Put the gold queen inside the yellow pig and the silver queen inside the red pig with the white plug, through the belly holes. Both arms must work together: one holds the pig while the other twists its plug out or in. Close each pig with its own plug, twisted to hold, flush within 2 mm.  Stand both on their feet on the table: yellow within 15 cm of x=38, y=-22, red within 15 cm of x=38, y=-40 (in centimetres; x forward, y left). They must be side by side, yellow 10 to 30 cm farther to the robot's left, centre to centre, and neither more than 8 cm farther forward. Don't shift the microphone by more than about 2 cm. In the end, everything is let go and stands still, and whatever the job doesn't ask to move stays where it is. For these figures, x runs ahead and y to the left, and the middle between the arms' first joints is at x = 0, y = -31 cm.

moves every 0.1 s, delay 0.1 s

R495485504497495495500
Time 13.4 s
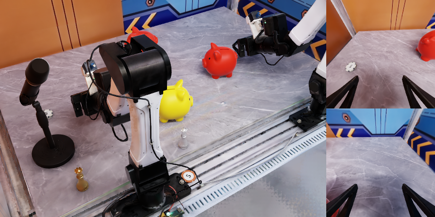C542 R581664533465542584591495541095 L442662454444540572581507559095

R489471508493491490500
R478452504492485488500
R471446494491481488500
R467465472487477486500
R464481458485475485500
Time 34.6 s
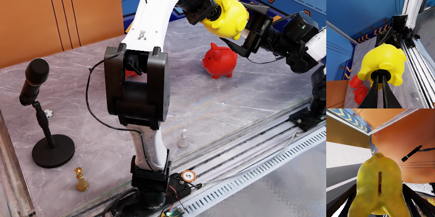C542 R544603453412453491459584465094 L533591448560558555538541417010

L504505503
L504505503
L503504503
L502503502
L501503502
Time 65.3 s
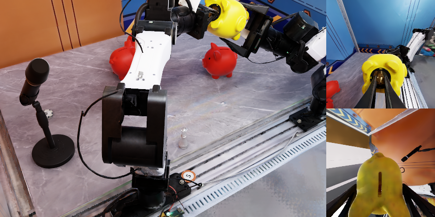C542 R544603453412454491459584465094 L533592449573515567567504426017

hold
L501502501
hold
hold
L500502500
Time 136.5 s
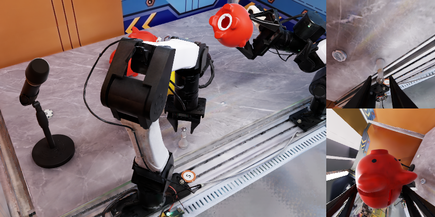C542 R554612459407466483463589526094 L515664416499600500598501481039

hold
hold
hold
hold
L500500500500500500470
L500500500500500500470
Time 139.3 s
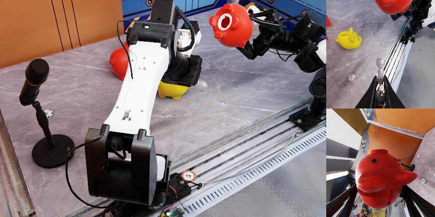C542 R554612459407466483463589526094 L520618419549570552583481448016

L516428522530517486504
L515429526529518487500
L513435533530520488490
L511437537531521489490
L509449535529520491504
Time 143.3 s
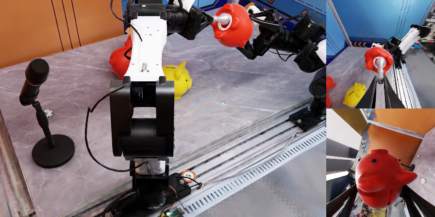C542 R554612459407466483463589526094 L530594444578529556558498419016

L497504504499497502504
L498504504499497502500
L498505504499497502490
L498505504
L498504503499498501504
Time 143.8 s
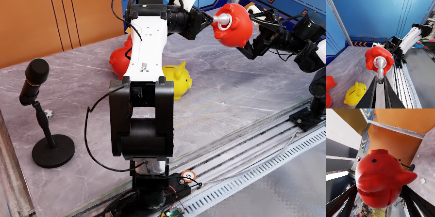C542 R554612459407466483463589526094 L530595444577530557560499420016

L499504502
L500504502499499500490
L500505502
L500505502499499500504
L500504502
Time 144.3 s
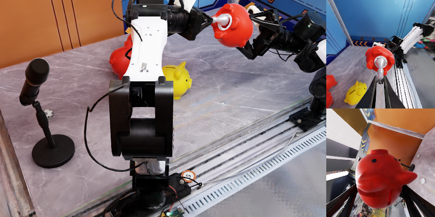C542 R554612459407466483463589526094 L530596444576530557560499420016

L501502502500500500490
L501502502
L500504501500500500504
L500505501
L500506501501500500490
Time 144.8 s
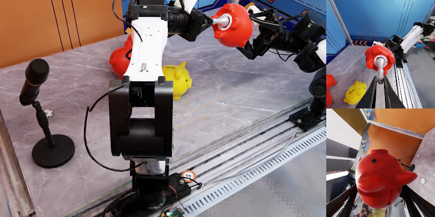C542 R554612459407466483463589526094 L530597444576531557560498420016

L501505501
L501505501501500500504
L501506501
L502506501499500500490
L502506501498500501490
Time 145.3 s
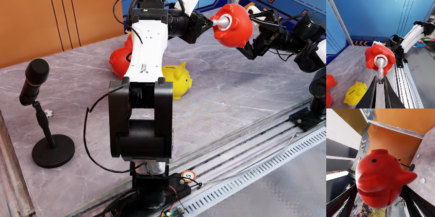C542 R554612459407467483463589526094 L531597445576530557560500420016

L504505503496500503504
L505504504495500504500
L505503505494501505490
L504501506494501506490
L504498505494501506504
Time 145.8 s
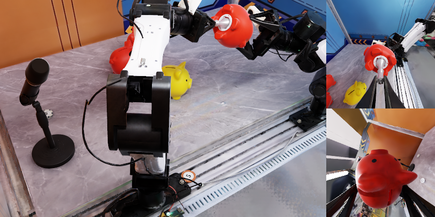C542 R554612459407467482463589526094 L533598446575536555559499419016

L504498505495501506500
L504499505496501505490
L505501505496500504490
L505501506497500504504
L505500506497500503500
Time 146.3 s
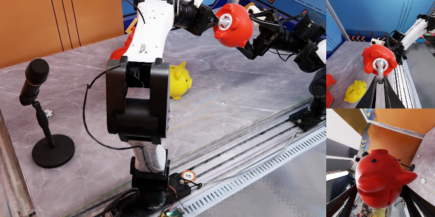C542 R554612459407466483463589526094 L535597448574543552558498419016

L505498508498500503490
L504498507
L505500507499500502504
L505501507
L506501507500500500490
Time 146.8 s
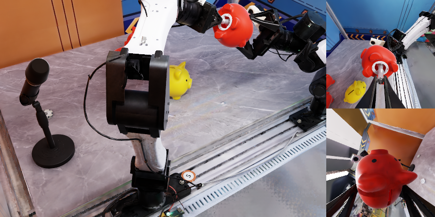C542 R554612459407466483463589526094 L537598449573546550557498418016

L506501508
L506500509502499498504
L506501510502498498500
L506504510502498497490
L506505509502498497490
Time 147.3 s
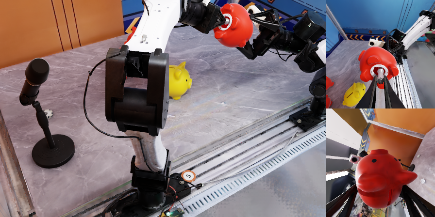C542 R554612459407466483463589526094 L540599451574545551557498418016

L506504509503498497504
L506502508504498495500
L505501508506498494490
L504499506506498494490
L504498504504498495504
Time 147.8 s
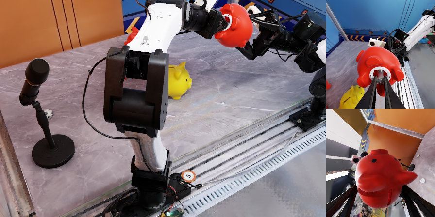C542 R554613459407467483463589526094 L542602453574540554559499419016

L503497503502499497500
L502498502501499498490
L502498501
L501498501501500498504
L501498501
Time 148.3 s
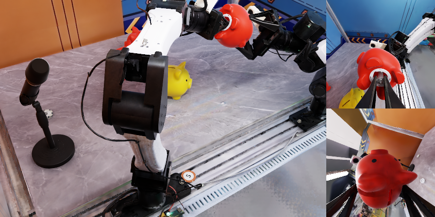C542 R554612459407466483463589526094 L542602453575538555559499420016

L501499500500500499490
hold
L500500500500500500504
L500500500500500500514
L500499499500501500507
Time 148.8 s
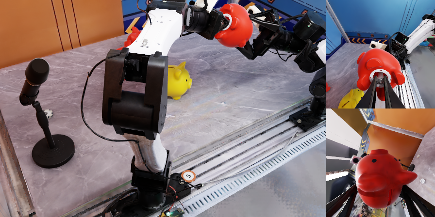C542 R554612459407466483463589526094 L542601454575537555560499420017

hold
L501504498
L496501495
L491499492
L482496480497500501487
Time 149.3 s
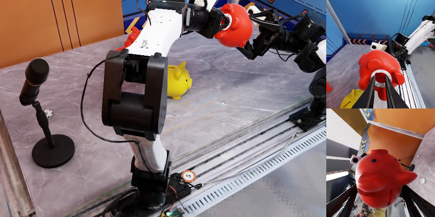C542 R554612459407466483463589526094 L542601453575536555560499420022

L475492469497499502487
L476489469499498502493
L477502469495494504500
L479517470490490506500
L482522478489490506500
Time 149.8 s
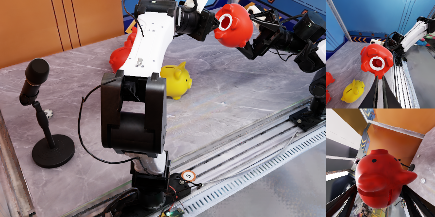C542 R554612459407466483463589526094 L534599442573540556562497422010

L477532485486486507500
L474539492483483508500
L470546497480481509500
L467547499479479510500
L465546501480479510500
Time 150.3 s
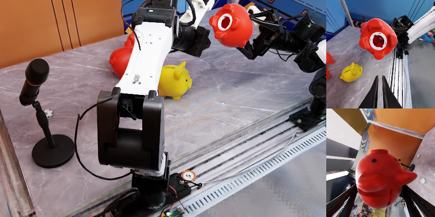C542 R554612459407466483463589526094 L527611437560556557574489434010

L464548502479479510500
L472537502484484508500
L472536502484484508500
L471537501484484509500
L474531501487486508500
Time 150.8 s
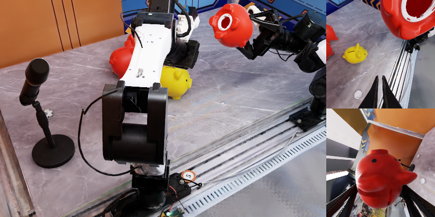C542 R554612459407466483463589526094 L519624438545571554585484451009

L472534499485485508500
L470536498484484509500
L473530498486487508500
L472534496484486508500
L469535495483485509500
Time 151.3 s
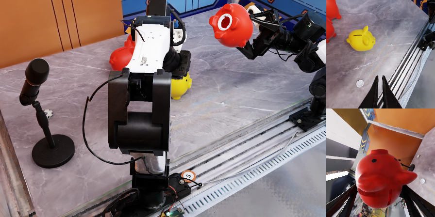C542 R554612459407466483463589526094 L512635438532583546592483465009

L474529495486488508500
L472532492484487508500
L469534490483486509500
L473528491485488508500
L472531487483487509500
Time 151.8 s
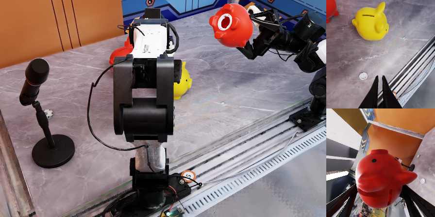C542 R554612459407466483463589526094 L503648437520592533597486483009

L470532485482487509500
L474527486485489508500
L472530483482488509500
L470530480481487509500
L468534478479486510500
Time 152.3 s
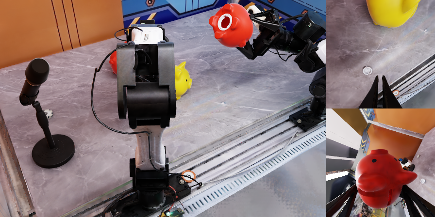C542 R554612459407466483463589526094 L496658434510598518599490497009

L470534476480487509500
L475528478483490509500
L480519482487492507500
L484516487491495506500
L487516489493496505500
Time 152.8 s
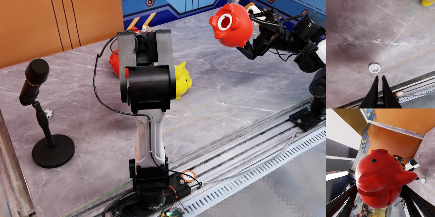C542 R554612459407466483463589526094 L490667430504600505600495507009

L489516490494497505500
L490515492495497504500
L490513493496497504500
L490512493496497504500
L490512493495497504500
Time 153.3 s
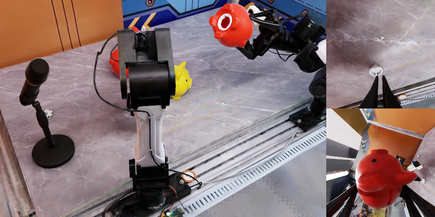C542 R554612459407466483463589526094 L490671429503600502600496508009

L490512493495497504500
L490509493495498504500
L490506493496498504500
L490504493496498504500
L491503492496498504500
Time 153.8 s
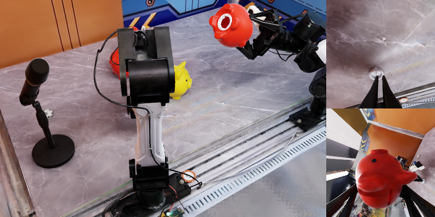C542 R554612459407466483463589526094 L489673430503600502600497509009

L491503491496498504500
L491503491495498503500
L493503492496498503500
L496502493496499502500
L499501495
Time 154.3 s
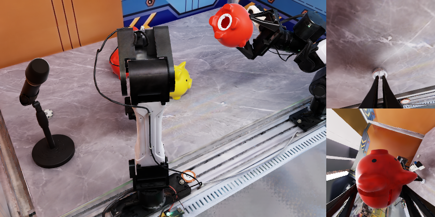C542 R554612459407466483463589526094 L487674429500600500599500510009

L500500496
L500500498
hold
hold
hold
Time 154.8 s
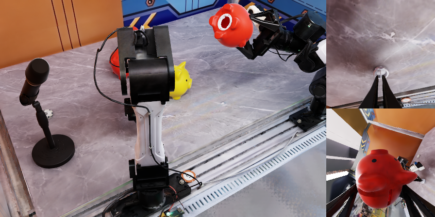C542 R554612459407466483463589526093 L487675427500600497599501511009

hold
L501500501
L500502501
L500502501
L500502501
L500503501
L500503502
L500503502
L500503502
L501503501
L501503501
L500502501
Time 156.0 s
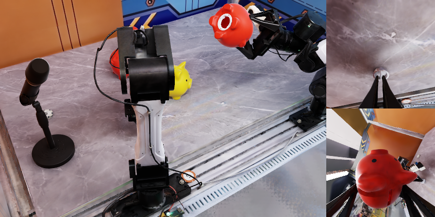C542 R554612459407466483463589526093 L487676427500600497599501511009

L500502502
L500502501
L501502501
L501502501
L500502501
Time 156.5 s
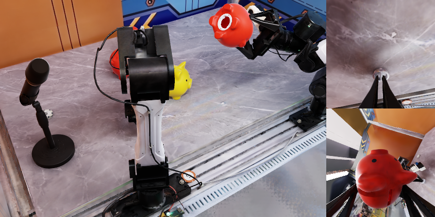C542 R554612459407466483463589526093 L487676427499600498599501511009

L500502501
L501502500
L501504500
L501505500
L500505501
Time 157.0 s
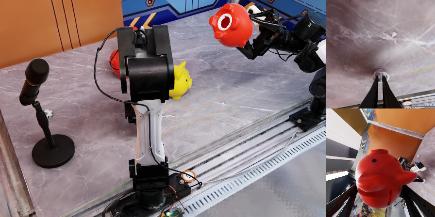C542 R554612459407466483463589526093 L487677427500600497599501511009

L500505502
L500503502
L501502501
hold
hold
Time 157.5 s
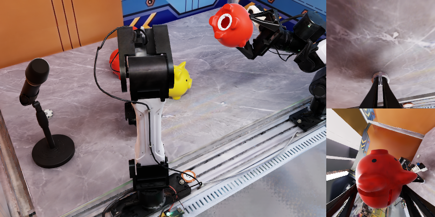C542 R554612459407466483463589526093 L487678427499600497599501511009

L501500501501500499490
L500500501501500500490
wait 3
L501486502502500499499
L502471503
L510456511510499496499
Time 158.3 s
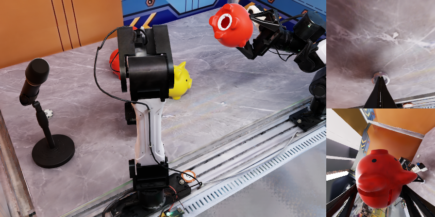C542 R554612459407466483463589526093 L487677427500600497599501511001

L518444521517499493499
L527440524521499489499
L532440524521500486499
L535439523520501484499
L537436523520502483499
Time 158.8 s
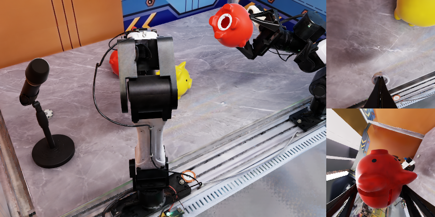C542 R554612459407466483463589526093 L493657436509597523599488511001

L539432522521504482499
L540429520522505482499
L540427516521506481499
L541425515521507481499
L542424512521509480499
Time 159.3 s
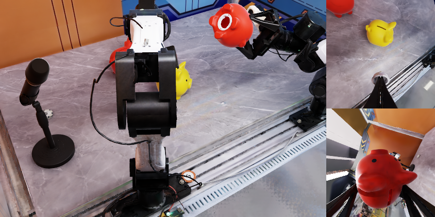C542 R554612459407466483463589526093 L506634444528585545595468501001

L543423510521510480499
L543422509521512480499
L543419509522513480499
L543420508522514480499
L543421507522515480499
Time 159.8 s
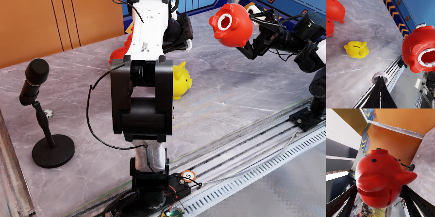C542 R554612459407466483463589526093 L519610448550565557585450482001

L541438507519514483499
L538454508516512487499
L533468508513510490499
L524475507510507492499
L519482507508504494499
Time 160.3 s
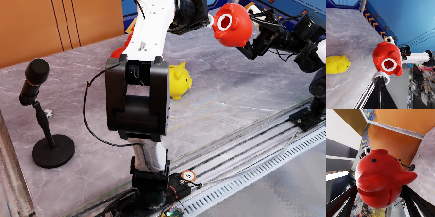C542 R554612459407466483463589526093 L531598450565549558574442466001

L516489506507503496499
L515493505506503497499
L512494506505502498499
L510493507506501499499
L510494508506501499499
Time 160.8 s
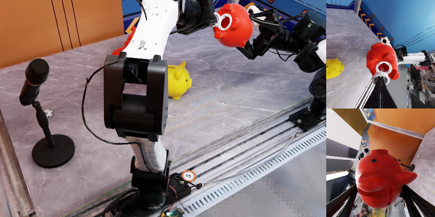C542 R554612459407466483463589526093 L535599451568547557572441463001

L510495507506500499499
L508493507505500499499
L506490506505500499499
L504488505506500499499
L504487504506500499499
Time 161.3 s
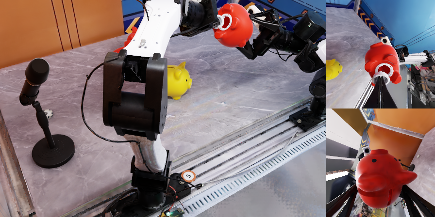C542 R554612459407466483463589526093 L537601452568547557572441464001

L504487503506501499499
L504488503506501499499
L503489502505501499499
L502491502504500499499
L501493501
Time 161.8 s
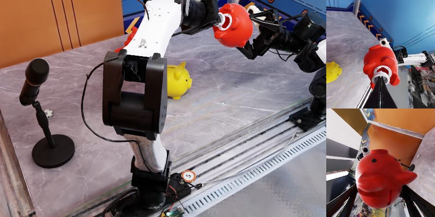C542 R554612459407466483463589526093 L538599453568545558571442461001

L500495500
L500496499
L500497499
L500497499
L499497499
L499497499
L499497499
L499497499
L499498499
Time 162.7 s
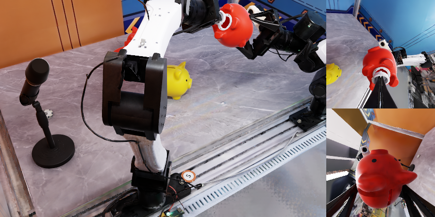C542 R554612459407466483463589526093 L538598453568544559571442460001

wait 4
L502502500
L503504501
L504505502
L505507502
L505507502
L503508503
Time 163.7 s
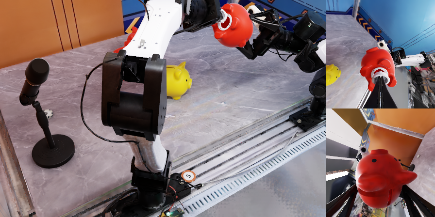C542 R554612459407466483463589526093 L539597453569542559571442459001

L502510503
L502511503
L502512502
L502512502
L502513502
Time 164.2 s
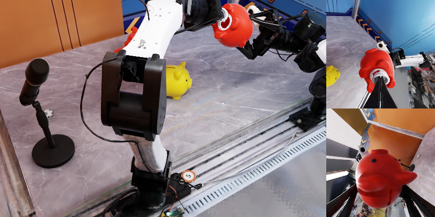C542 R554612459407466483463589526093 L539597453569542560571442459001

L503513502
L503513502
L502511502
L501508503
L502509502
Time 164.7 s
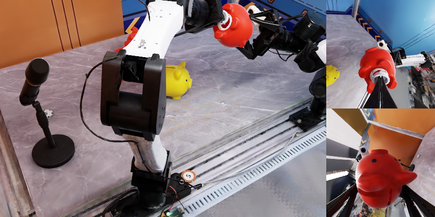C542 R554612459407466483463589526093 L540598453569542559571442459001

L502509502
L502507502
L501504502
L502504502
L502506501
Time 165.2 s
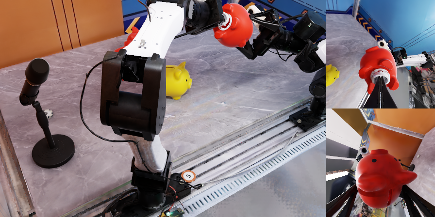C542 R554612459407466483463589526093 L540599453568542559571442460001

L502507500
L501508499
L501506498
L501504497
L501503496
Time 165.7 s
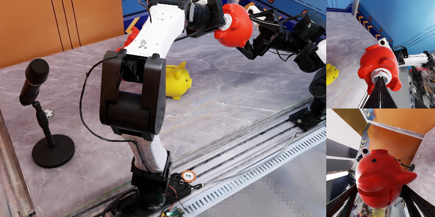C542 R554612459407466483463589526093 L541602453568543559571442460001

L500504494498502501499
L500504494497503502499
L501505495493506504499
L501505495489509506499
L503505495487511507499
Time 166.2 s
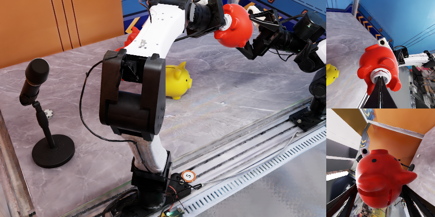C542 R554612459407467483463589526093 L541602453568546556572443460001

L503506493487512507499
L504507492488511506499
R500500498 L504508491489511505499
R500500498 L505507493491509503499
L505505495493507501499
